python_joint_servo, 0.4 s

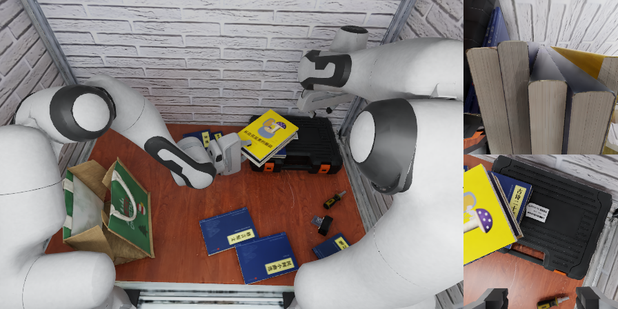R joints 0 5 -5 -118 1 123 19, 561 -356 302, 0 1 -100, 35 -94 0, 53. L joints 7 43 -37 -122 -132 118 138, 506 -113 161, 42 -91 7, -5 5 100, 57. Camera -115 -40 891, 63 -1 -78, 1 -100 3
right.servo_j([-0.004, 0.081, -0.092, -2.064, 0.013, 2.145, 0.331])
right.gripper.move(0.053)
left.servo_j([0.125, 0.743, -0.649, -2.133, -2.311, 2.063, 2.405])
left.gripper.move(0.057)

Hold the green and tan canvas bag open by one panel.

right.gripper.move(0.056)
left.servo_j([0.133, 0.747, -0.660, -2.127, -2.314, 2.053, 2.412])
left.gripper.move(0.016)
